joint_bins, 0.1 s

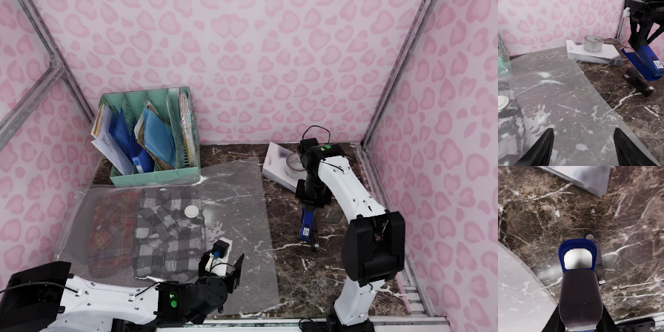R joints 11 101 92 -78 3 27, 329 -252 150, 4 -5 -100, -29 -96 3, 27. L joints -82 80 33 17 -53 -25, 179 -8 148, 86 -40 -31, -42 -91 1, 62. Camera -125 -60 889, 64 0 -77, -1 -100 -1

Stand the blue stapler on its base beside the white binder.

110 130 128 128 128 104 1 128 128 128 128 127 128 167
